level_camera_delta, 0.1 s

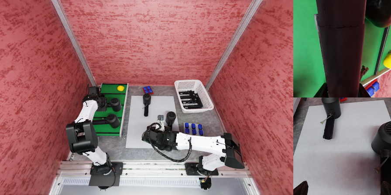R 75 721 331, -5 62 78, 100 7 1, 90. L -313 753 528, 1 86 51, 1 -51 86, 35. Camera 893, 1 78 63, 100 -1 0

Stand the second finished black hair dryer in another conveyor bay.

R444482527492458516501 L503533495496501501465
